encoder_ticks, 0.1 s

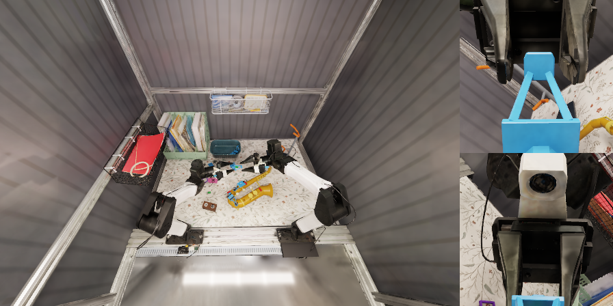R joints 21 89 67 -11 -76 -79, 275 -18 293, -18 97 -14, 65 22 73, 33. L joints -20 82 36 48 57 46, 294 46 261, 23 -97 3, -66 -18 -73, 31. Camera -125 54 897, 63 0 -77, -1 -100 -1
2290,3057,2814,1923,1182,1153,33,1823,2981,2461,2590,2702,2575,31

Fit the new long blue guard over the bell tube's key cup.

2265,3062,2837,1839,1161,1087,33,1823,2981,2461,2590,2702,2575,0
